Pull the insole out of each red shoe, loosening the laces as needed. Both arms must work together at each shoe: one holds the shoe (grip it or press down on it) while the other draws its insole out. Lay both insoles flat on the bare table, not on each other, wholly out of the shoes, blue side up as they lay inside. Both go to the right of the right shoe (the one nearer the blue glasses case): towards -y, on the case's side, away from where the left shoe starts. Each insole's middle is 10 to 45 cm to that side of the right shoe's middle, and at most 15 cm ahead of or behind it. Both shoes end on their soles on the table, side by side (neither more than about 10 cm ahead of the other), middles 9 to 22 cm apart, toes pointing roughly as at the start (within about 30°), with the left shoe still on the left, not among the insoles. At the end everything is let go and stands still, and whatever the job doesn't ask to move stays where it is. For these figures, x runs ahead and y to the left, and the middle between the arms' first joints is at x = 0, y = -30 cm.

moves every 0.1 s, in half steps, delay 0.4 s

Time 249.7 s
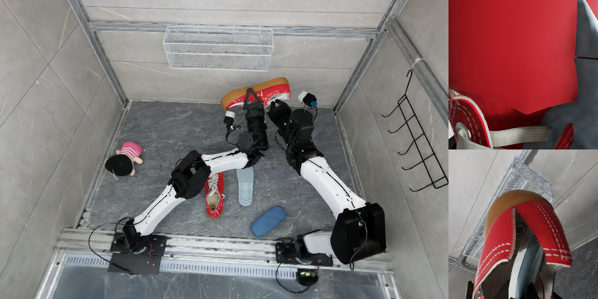C556 R544646402477502597556582511006 L524649412484457589479413455086

R493478486512492495495 L462524528490486495490
R493480488506492498495 L462524528490486495490
R491482490502492502495 L462524528490486495490
R490486493496492504495 L462524528490486495490
R490488495492492506495 L462524528490486495490
R488490497490492507495 L462524528492486492490
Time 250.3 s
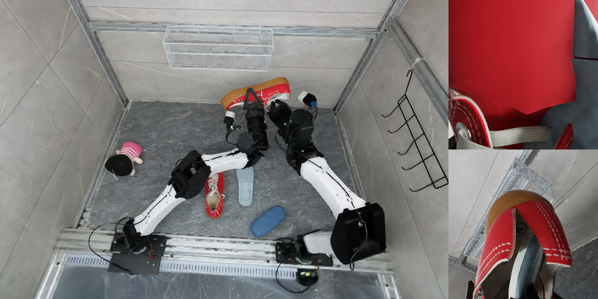C556 R544646402477502597556582512006 L524649412484457589479413455086

R484490497488492509495 L460522528492486492490
R484492499488492509495 L460520526492486492490
R482494501487490511495 L460520526492486492490
R482496503487490511495 L460520526492486492490
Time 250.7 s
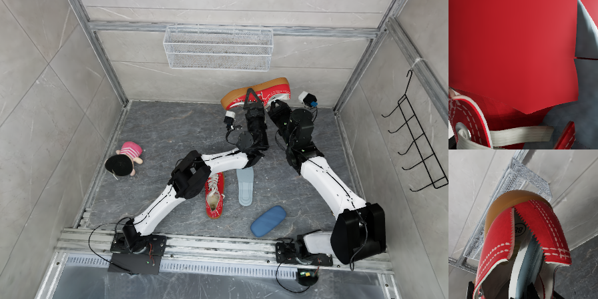C556 R544647402478504597554584508006 L525649412484458589480413455086

R480498505485490511495 L462520526492486492490
R478502507485490511495 L462520526492486492490
R479504509485490511495 L462520526493488490490
R479506509485490511495 L463520524494488492490
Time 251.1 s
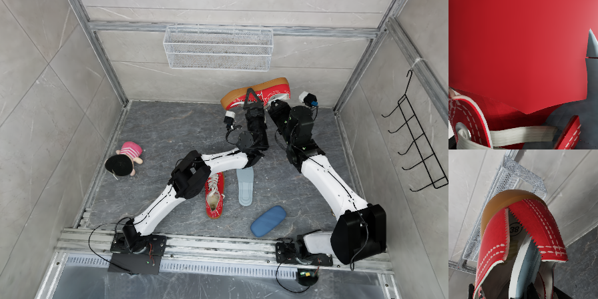C556 R544647402479509597550587503005 L524649412484458589480413455086

R479508509485490511495 L465520522494488492490
R479510509483488511495 L465518522493488490490
R479514509483488509495 L469518520493490490490
R481516509481488509495 L471516518496490492490
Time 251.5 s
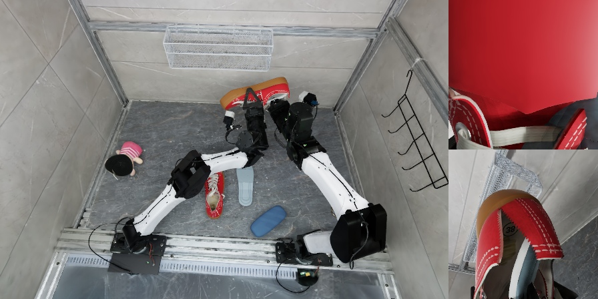C556 R544647403479514597545589497005 L524649413483458589481412456086

R481516509481488511495 L473516516496492492490
R481518509479488511495 L475514514496492492490
R483520509479488511495 L479514511498494492490
R484518507482490507495 L481512509498494492490
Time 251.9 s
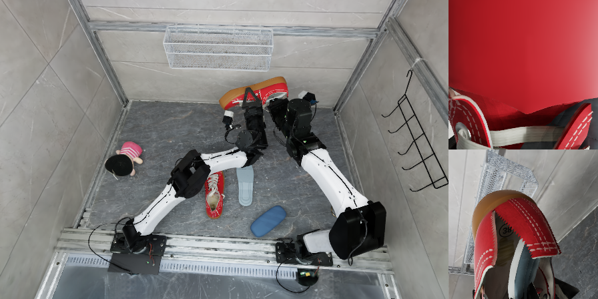C556 R543647404478519596540591491005 L523650414482460590482412456086

R486516503486490505495 L484510507498496492490
R490516503490490503495 L488510507500498494490
R490514503490490501495 L490508505500498494490
R490514503492490500495 L490508505500498494490
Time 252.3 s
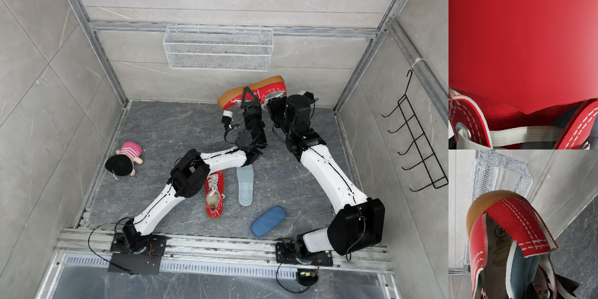C556 R541648405476523594535593486005 L521651415480461590482411457086

R490514503492490500495 L490508505
R490514503492490500495 L490508505
R490514503492490498495 L490508505
R492516502488492501495 L490508505
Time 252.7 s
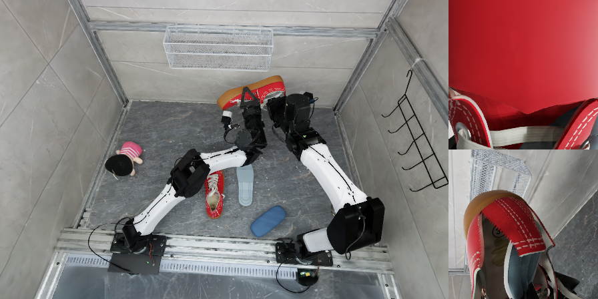C556 R541648405476524594534593485005 L521651415479461590481411457086

R490518503482494503495 L490508505
R490522505478494505495 L490508505
R490522505474496508495 L490508505
R492524504474496508495 L492506504
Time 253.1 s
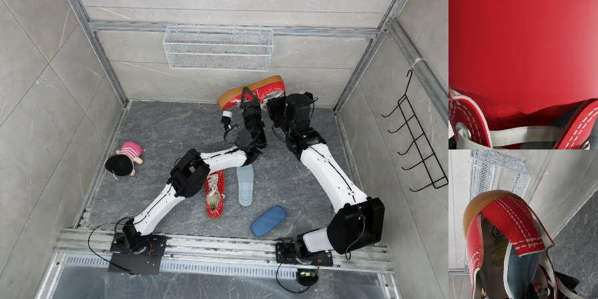C556 R541648405476525594534593484005 L521651415479461590481412457086

R494526502472498508495 L496506502
R496528500472498508496 L498506500
R498530498473498510496 L500504500
R498530496473498510496
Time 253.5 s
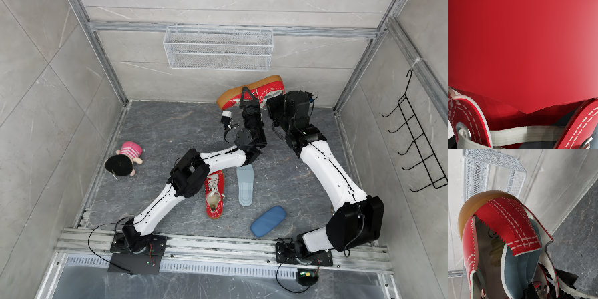C556 R540648405476530592531593478005 L520651415478462590481412458086

R498530494473500512496
R498530494473500514496
R498530492471500514496
R497532490471498514496
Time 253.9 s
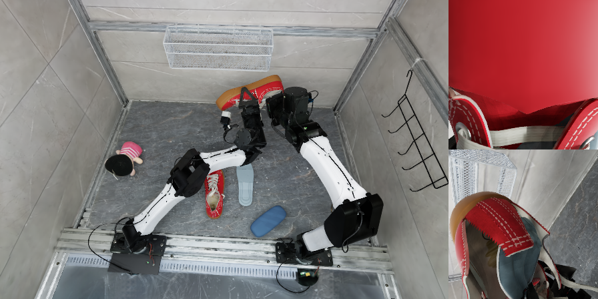C556 R540649405476537590525592469005 L520652416477462590480412458086

R497534490471498514496
R498532492475496510496
R498532494478494505496
R504540498480498499500 L506488492
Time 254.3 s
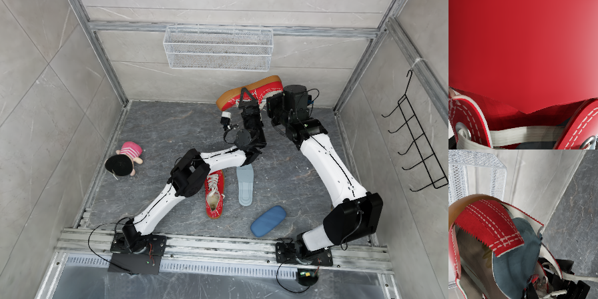C556 R540650404476541588519591463004 L519652416477462590480412457086

R512556501480500493500 L515468475510508495490
R518564501477502491500 L512448467513510489490
R500500500500500500500 L510444467515510487490
R500500500 L504446474513508489490
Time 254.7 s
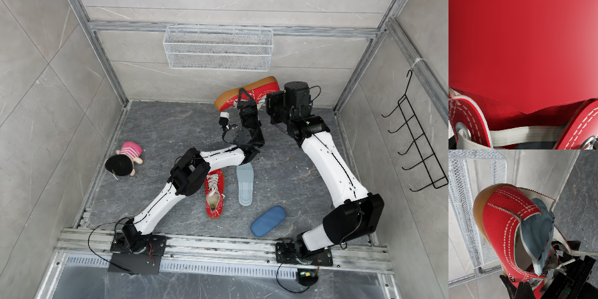C556 R537646403470540587513592462000 L517659420475466591487408462086

L495450484513506489490
R506506500 L488454493512502491490
R506508500 L488458497508502494490
R506510500 L490466497506500496490
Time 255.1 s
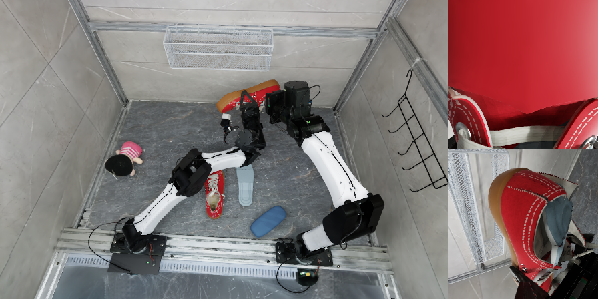C556 R536645403468539586512592463000 L520658417477466591485409462086

R506512500 L494476498
R506510498 L498492502
R506510498 L502506504
R506510498 L502506504
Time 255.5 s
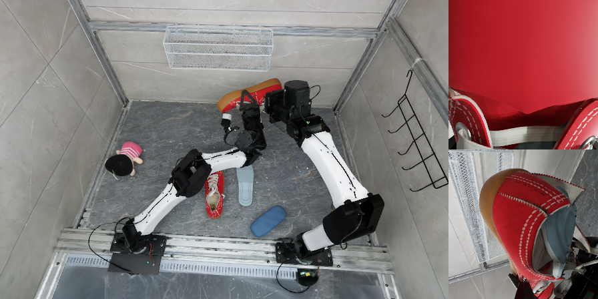C556 R536645403468538587512592464000 L520654416477463590481411458086

R504512498 L502508504
R504510500 L502508504
R504508500 L502510504
R502506500 L502510506
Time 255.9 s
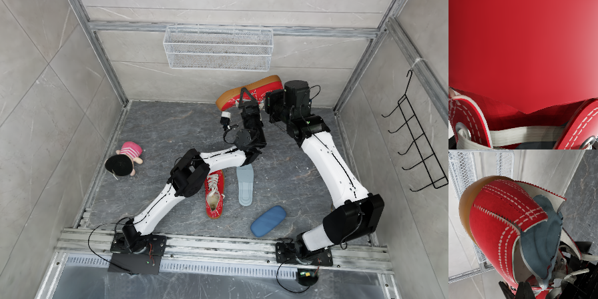C556 R536645403468538587512592464000 L519651415477462590480412457086

L502512504
L502512504
L504514506
L502514504
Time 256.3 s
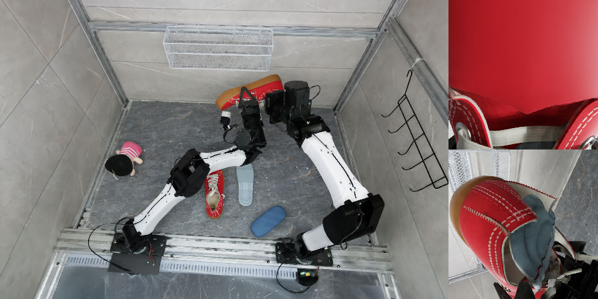C556 R536646402468540586512592462000 L519651415477462589480412457086

R504496494 L502514504
R507492486 L504514504
R509496483510498495500 L504514502
R511500483519498491500 L504512502
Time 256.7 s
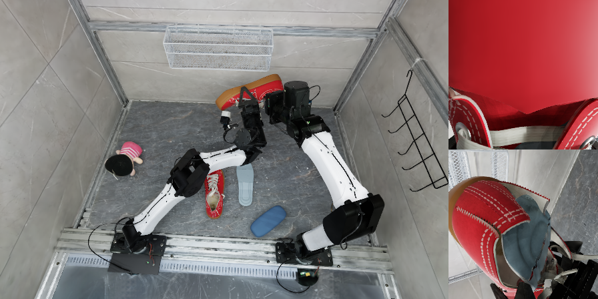C556 R536646402468540586512591462000 L519651415477462589480412457086

R513512489531496486500 L504512502
R512512501541496484500 L504512502
R513506509549496481500 L502512502
R513492511555496481500 L502510502
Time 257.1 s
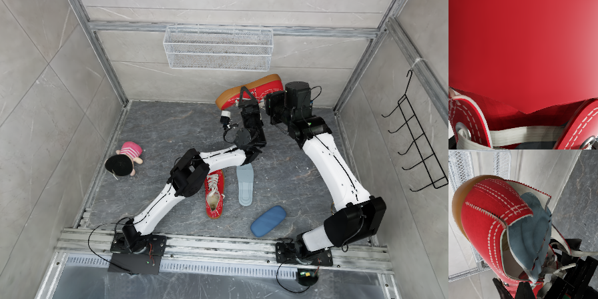C556 R537646400468539587515592464000 L519651415477462589480412457086

R515482513561494484518 L502506500
R513474511563494488518
R511472513566490494514
R505470512566486500500
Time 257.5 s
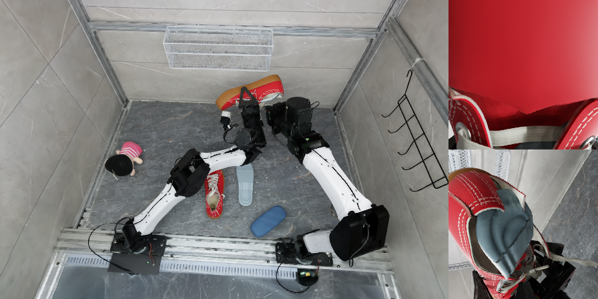C556 R539653398468529590525594478000 L519652416477462590481412458086

R501470510562484504500
R495476510558482507500
R492480506549484507500
R494480502547484507500
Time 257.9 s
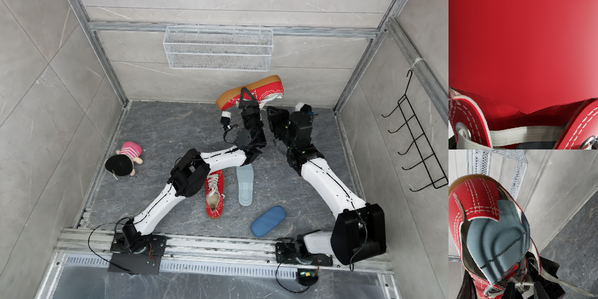C556 R542656400467509594530595502018 L519652416477462590481411458086

R496480498547484507500
R498486496545484507500
R496492494532486506500
R495488488522490505500
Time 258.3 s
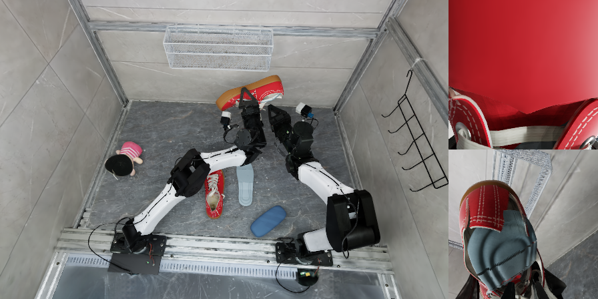C556 R542656403462488592527594523018 L519652416477462590481411458086

R495484486514492503500
R497492488508494504500
R498504492504494502500
R498508494
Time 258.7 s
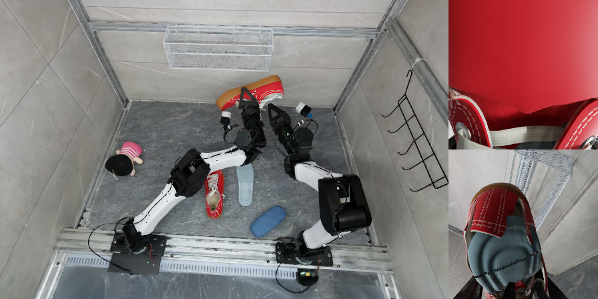C556 R542655404458474587524589538018 L519652416477462590481411458086

R498510496
R498512500
R500512502
R500510504
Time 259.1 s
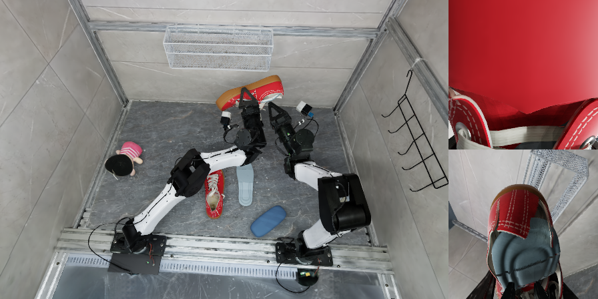C556 R542653403457469585523587543018 L519652416477462590481411458086

R500506502
hold
hold
hold
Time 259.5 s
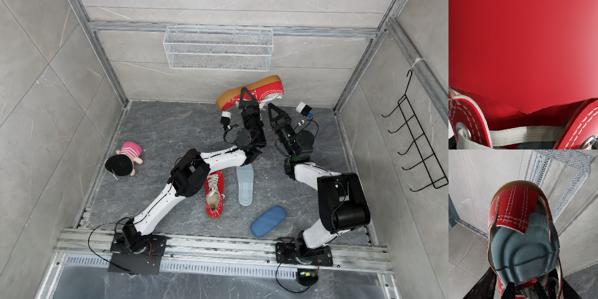C556 R542654403456469584522588543018 L519652416477462590481411458086

R510496503500506502490
R521492509500508504490
R531490512502512506495
R539486514502514508500
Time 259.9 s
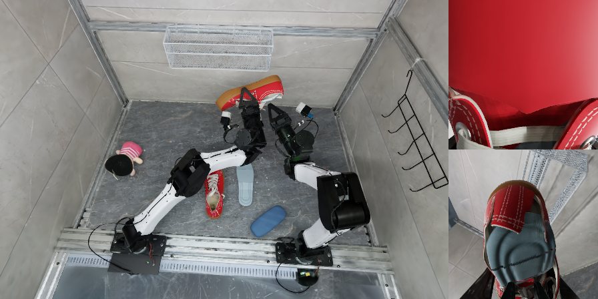C556 R542654403456470585522588543018 L519652416477462590481411458086

R531484516504514508500
R523482517504510506500
R511480519504508504500
R507474522504506504500
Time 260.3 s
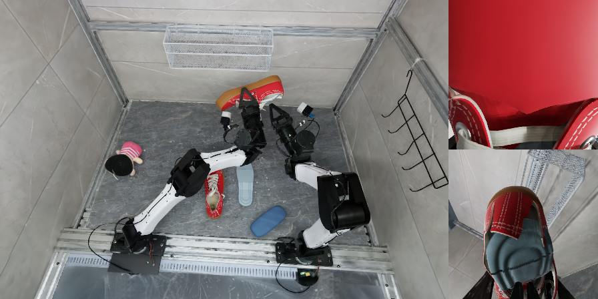C556 R544654404459469586522588542006 L519652416477462590481411458086

R503470522504504504500
R501474522
R499480522
R499486522
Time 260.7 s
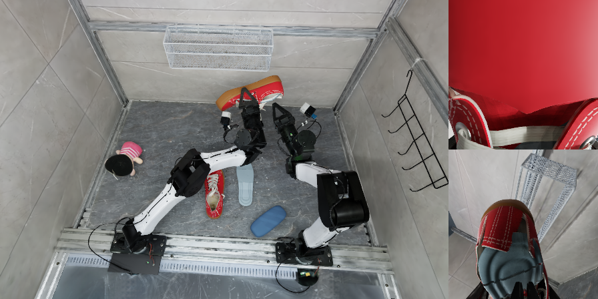C556 R546654406462468587522588542006 L519652416477462590481411458086

R499486518500504500516
R499486512500504500516
R498482506500504500509
R498476504
